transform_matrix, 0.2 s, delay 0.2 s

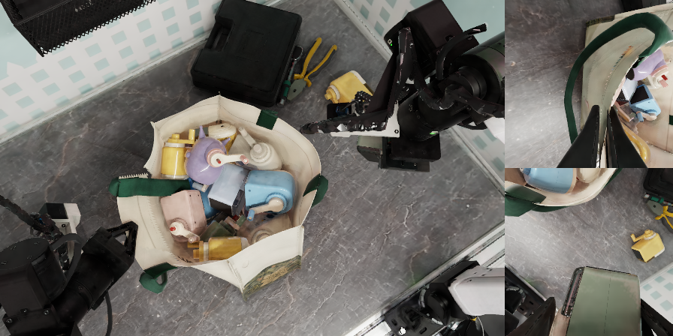R 269 -303 256, 19 5 -98, 82 -56 13, 74. L 371 95 187, 48 -62 -62, -1 -71 71, 5. Camera 160 1 820, 29 -18 -94, -53 -85 0
right matrix: 0.540 0.821 0.186 0.269 0.829 -0.557 0.053 -0.303 0.147 0.125 -0.981 0.256; gripper: 0.074
left matrix: 0.878 -0.009 0.478 0.371 0.332 -0.708 -0.623 0.095 0.344 0.707 -0.619 0.187; gripper: 0.005

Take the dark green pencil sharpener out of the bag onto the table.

right matrix: 0.484 0.871 0.086 0.251 0.874 -0.478 -0.086 -0.351 -0.034 0.117 -0.993 0.219; gripper: 0.068
left matrix: 0.879 -0.009 0.478 0.371 0.331 -0.708 -0.623 0.095 0.344 0.706 -0.619 0.187; gripper: 0.000
